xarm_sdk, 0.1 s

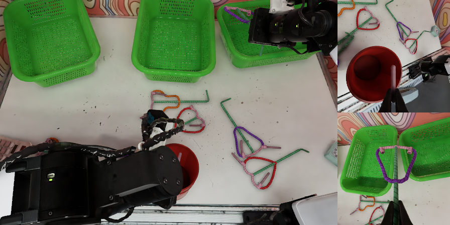R 413 -208 279, 67 16 -73, 4 -98 -18, 7. L 93 -9 221, 33 -54 -78, -29 -84 46, 4. Camera -16 15 690, 45 -3 -89, -1 -100 3
right.set_servo_cartesian([413.4, -207.9, 278.6, -166.1, -41.5, -7.0])
right.set_gripper_position(64)
left.set_servo_cartesian([92.5, -9.1, 220.8, 149.5, -25.9, -4.7])
left.set_gripper_position(41)

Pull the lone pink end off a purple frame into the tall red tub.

right.set_servo_cartesian([441.8, -232.5, 270.8, -173.5, -37.7, 2.1])
right.set_gripper_position(45)
left.set_servo_cartesian([99.7, -7.9, 204.9, 153.6, -28.7, -6.0])
left.set_gripper_position(21)
